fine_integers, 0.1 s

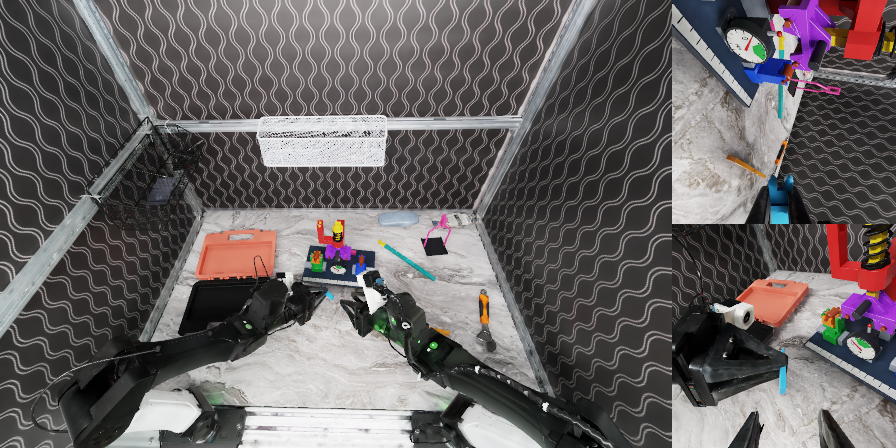R 252 -54 194, 63 71 -33, 65 -70 -29, 38. L 293 21 155, 61 -69 -39, 32 -24 92, 13. Camera -82 -44 870, 66 4 -75, 3 -100 -3
25222,-5387,19438,-20657,-5673,-12779,3784,29280,2057,15498,18403,7836,4240,1271

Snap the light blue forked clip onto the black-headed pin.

25114,-5009,20170,-20275,-5682,-13011,3688,29490,1771,18270,17537,7357,4478,0
